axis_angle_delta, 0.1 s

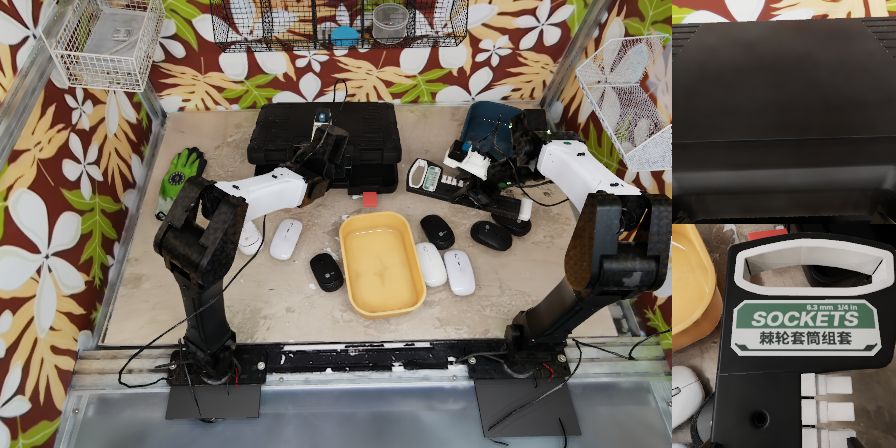R 340 -215 132, 24 60 -76, 93 -36 1, 56. L 460 80 135, 85 -3 -53, -5 -100 -3, 79. Camera -186 44 869, 52 1 -86, -2 -100 -2

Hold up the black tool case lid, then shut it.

right position: 1.3 1.7 -0.3; rotation: -0.05 -0.90 -0.44 2.1; gripper: 3.8
left position: 1.6 0.1 4.5; rotation: -0.20 -0.98 0.00 4.7; gripper: 9.5
